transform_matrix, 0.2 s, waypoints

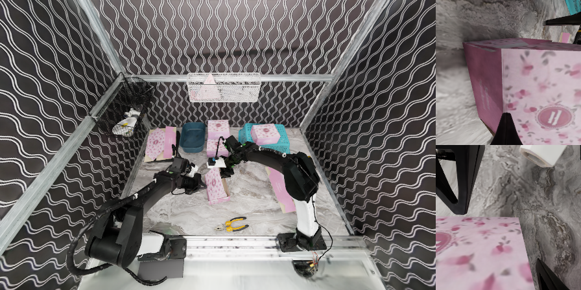R 322 60 87, -13 66 -74, 98 18 -1, 59. L 250 122 88, 11 -69 -71, 13 -70 70, 0. Camera -60 72 799, 63 -3 -78, -5 -100 0
right matrix: -0.131 0.983 -0.127 0.322 0.732 0.183 0.656 0.060 0.668 -0.007 -0.744 0.087; gripper: 0.059
left matrix: 0.986 0.126 0.111 0.250 0.167 -0.701 -0.693 0.122 -0.010 0.702 -0.712 0.088; gripper: 0.000

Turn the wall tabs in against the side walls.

right matrix: -0.119 0.987 -0.111 0.320 0.754 0.162 0.637 0.063 0.647 -0.007 -0.763 0.068; gripper: 0.060
left matrix: 0.986 0.126 0.112 0.250 0.169 -0.701 -0.693 0.122 -0.009 0.702 -0.713 0.088
